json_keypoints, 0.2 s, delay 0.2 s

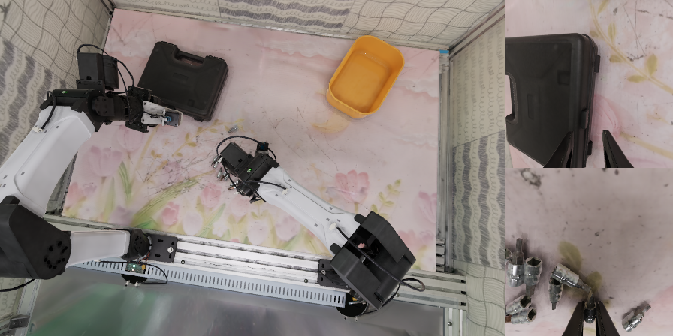R 208 -2 15, -1 -1 -100, 0 -100 1, 10. L 370 283 108, 38 -33 -87, -90 8 -42, 30. Camera 140 3 738, 17 2 -99, 14 -99 0
{"right": {"points": [208.5, -0.5, 134.8, 207.7, 13.3, 14.7, 207.7, -16.7, 15.0]}, "left": {"points": [325.0, 322.4, 212.3, 347.4, 285.5, 97.6, 392.6, 281.3, 118.7]}}

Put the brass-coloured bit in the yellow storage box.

{"right": {"points": [205.3, -5.8, 147.0, 201.9, -1.5, 26.7, 201.9, -21.5, 27.6]}, "left": {"points": [325.3, 322.4, 211.5, 347.3, 285.5, 96.7, 392.9, 281.5, 117.8]}}
